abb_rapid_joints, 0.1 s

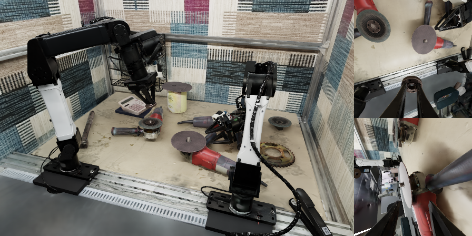R joints 0 122 74 -86 -57 -54, 256 -164 88, -38 84 -39, 23 -32 -92, 55. L joints -60 85 96 -83 3 -51, 146 39 264, 9 -29 -95, -18 -95 27, 20. Camera -531 -268 600, 84 26 -48, 29 -96 -1
T_ROB_R: MoveAbsJ [0.3,121.7,74.2,-85.8,-57.1,-54.0], vmax, fine, tool0;
T_ROB_R: g_MoveTo 55.1;
T_ROB_L: MoveAbsJ [-59.6,85.5,96.0,-83.2,3.4,-50.7], vmax, fine, tool0;
T_ROB_L: g_MoveTo 20.3;

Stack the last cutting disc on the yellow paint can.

T_ROB_R: MoveAbsJ [2.9,121.0,73.5,-85.1,-57.5,-53.6], vmax, fine, tool0;
T_ROB_R: g_MoveTo 54.0;
T_ROB_L: g_MoveTo 0.0;
